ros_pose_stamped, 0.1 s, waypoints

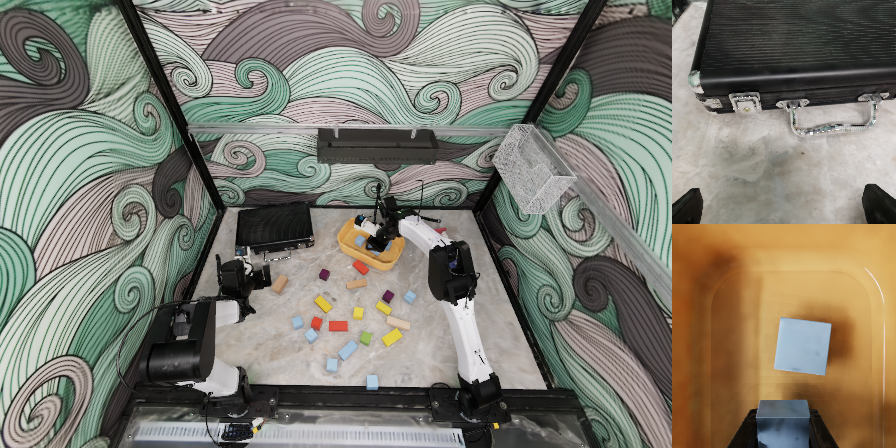R 515 -75 38, 23 40 -89, 87 -49 1, 27. L 377 335 78, 85 4 -53, 8 -100 5, 93. Camera -116 45 886, 66 1 -76, 2 -100 0
right_pose: {position: {x: 0.5152, y: -0.0751, z: 0.0384}, orientation: {x: -0.839, y: -0.490, z: -0.206, w: 0.115}}
right_gripper: {position: 0.0273}
left_pose: {position: {x: 0.3767, y: 0.3351, z: 0.0779}, orientation: {x: 0.874, y: 0.047, z: 0.483, w: 0.004}}
left_gripper: {position: 0.0932}

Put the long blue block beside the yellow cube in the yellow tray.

right_pose: {position: {x: 0.5194, y: -0.0722, z: 0.0399}, orientation: {x: -0.839, y: -0.483, z: -0.215, w: 0.129}}
right_gripper: {position: 0.0000}
left_pose: {position: {x: 0.3768, y: 0.3352, z: 0.0781}, orientation: {x: 0.874, y: 0.047, z: 0.484, w: 0.004}}
